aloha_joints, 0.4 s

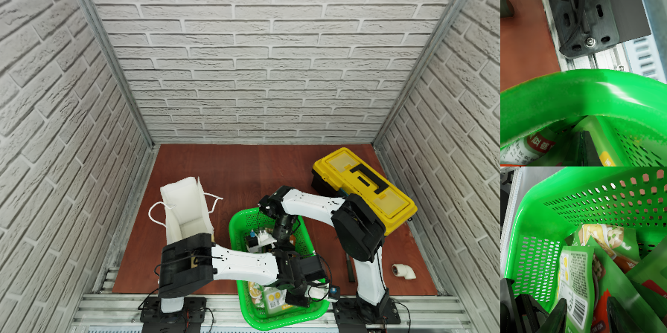R joints 47 117 82 -80 -43 -68, 118 -11 81, -71 26 -65, 70 35 -62, 36. L joints -81 106 67 -26 10 22, 35 -116 48, -11 -44 -89, -97 26 0, 0. Camera -121 59 883, 63 1 -78, 1 -100 0
[-1.410, 1.842, 1.169, -0.460, 0.168, 0.385, 0.00, 0.816, 2.048, 1.430, -1.393, -0.750, -1.192, 0.41]

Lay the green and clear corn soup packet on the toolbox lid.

[-1.406, 1.863, 1.129, -0.433, 0.173, 0.387, 0.00, 0.825, 2.037, 1.365, -1.329, -0.757, -1.178, 0.40]
